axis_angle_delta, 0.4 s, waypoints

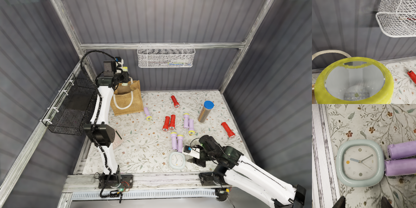R 100 -138 117, 16 58 -80, 97 -24 2, 38. L 562 251 363, 84 -21 -50, -19 -98 11, 34. Camera -120 57 903, 62 -1 -78, -2 -100 -1

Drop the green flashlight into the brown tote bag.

right position: -0.8 -0.8 -4.4; rotation: -0.88 0.48 0.00 5.0; gripper: 3.8
left position: 1.7 3.9 -5.6; rotation: 0.55 0.20 0.81 10.9; gripper: 0.0
